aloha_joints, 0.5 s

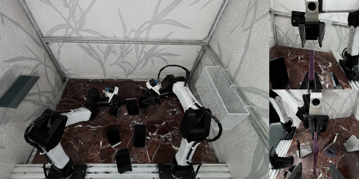R joints 5 107 96 -81 -72 -83, 328 -115 275, -9 95 -30, 99 4 -15, 48. L joints -26 101 52 52 63 -12, 321 -15 253, 3 -100 2, -99 -3 16, 8. Camera -116 -47 886, 64 -2 -77, 0 -100 2
[-0.446, 1.757, 0.901, 0.906, 1.096, -0.205, 0.08, 0.087, 1.860, 1.668, -1.415, -1.261, -1.444, 0.50]

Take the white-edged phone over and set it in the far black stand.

[-0.446, 1.756, 0.902, 0.905, 1.095, -0.203, 0.00, 0.155, 1.797, 1.551, -1.124, -1.253, -1.192, 0.50]
